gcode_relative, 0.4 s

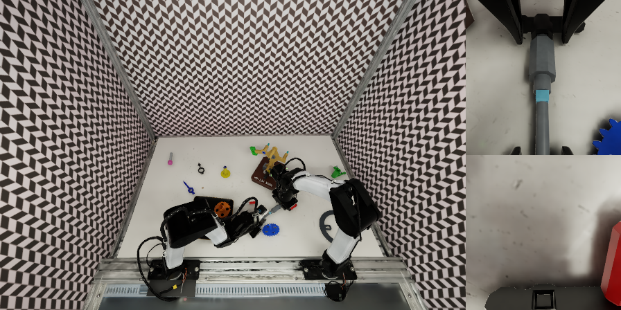R 267 -161 18, 0 0 -100, -83 -56 0, 41. L 200 -61 15, 48 -72 -50, -83 -56 1, 25. Camera -120 56 881, 63 1 -78, 0 -100 -2

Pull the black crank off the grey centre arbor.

T1 G91 G1 X0.2 Y-0.5 Z-0.4 A-0.1 B-0.1 C0.0 S0.0
T2 G91 G1 X-0.1 Y0.2 Z0.4 A-0.2 B-0.1 C0.0 S0.0
